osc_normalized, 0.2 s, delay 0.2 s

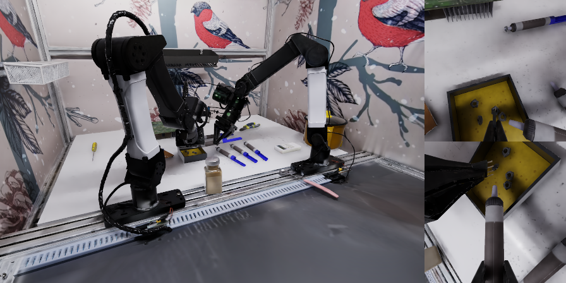R 224 -2 73, -7 55 -83, 59 -64 -48, 18. L 267 87 60, 71 -30 -63, -34 -94 7, 3. Camera -511 336 390, 85 -37 -37, -40 -92 0

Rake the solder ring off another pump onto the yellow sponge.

[0.000, 0.000, 0.000, 0.000, 0.000, 0.000, 1.00, 0.017, 0.023, 0.000, 0.005, -0.004, 0.014, 1.00]
